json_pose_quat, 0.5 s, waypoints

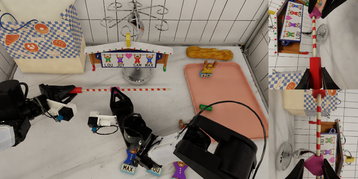R 367 62 147, 93 37 4, -5 2 100, 35. L 372 208 154, 64 -72 -27, -40 -2 -91, 20. Camera 4 5 714, 56 -1 -83, -1 -100 1
{"right": {"position": [0.367, 0.062, 0.147], "rotation": [0.418, 0.378, 0.579, 0.589], "gripper": 0.035}, "left": {"position": [0.372, 0.208, 0.154], "rotation": [0.123, -0.399, 0.690, -0.592], "gripper": 0.020}}

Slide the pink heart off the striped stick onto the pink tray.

{"right": {"position": [0.369, 0.047, 0.150], "rotation": [0.421, 0.368, 0.577, 0.595], "gripper": 0.000}, "left": {"position": [0.374, 0.209, 0.155], "rotation": [0.124, -0.397, 0.687, -0.596], "gripper": 0.000}}
